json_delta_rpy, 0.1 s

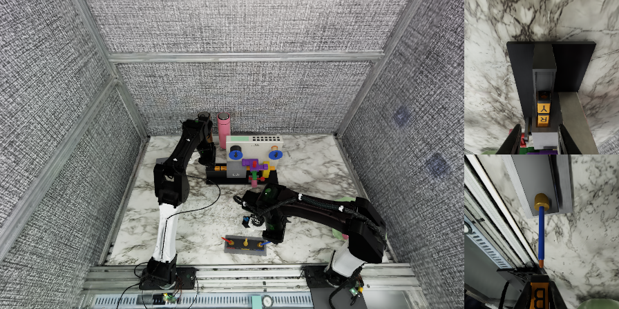R 107 -94 110, -24 -17 -96, 92 -35 -17, 16. L 453 152 119, 1 -26 -96, 100 -1 1, 36. Camera -118 64 887, 63 0 -78, -1 -100 -1

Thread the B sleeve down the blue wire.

{"right": {"position": {"x": 0.4, "y": 0.6, "z": -0.5}, "grip": 0.00}, "left": {"grip": 0.38}}
